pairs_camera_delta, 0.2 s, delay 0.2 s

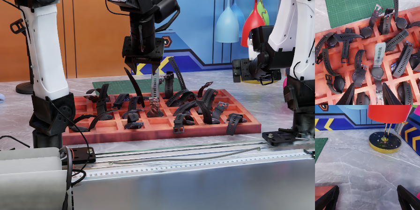R 289 -96 1590, -5 10 99, 100 -6 6, 96. L -34 -92 1360, 2 62 78, 100 6 -7, 46. Camera 471, 0 -95 -30

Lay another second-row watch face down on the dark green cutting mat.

R: rotation rx=+0.0 ry=+0.1 rz=+0.0 | L: position x=-29 y=+17 z=+26 rotation rx=+1.9 ry=+4.9 rz=+4.0 grip=+1
